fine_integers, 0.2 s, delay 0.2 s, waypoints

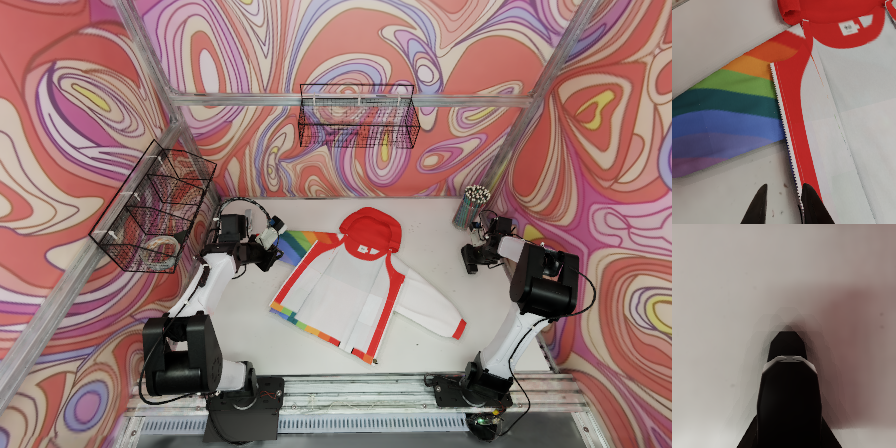R 420 -431 21, 40 0 -92, -2 -100 -1, 26. L 355 238 167, 51 -48 -72, -67 -74 1, 20. Camera -126 66 878, 64 -1 -77, -1 -100 0
41956,-43088,2055,-30700,366,-6429,2648,35533,23810,16711,24972,-9608,10068,1967

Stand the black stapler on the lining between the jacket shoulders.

41963,-42087,9056,-30649,389,-6459,1726,35571,23753,16707,24946,-9649,10131,1957
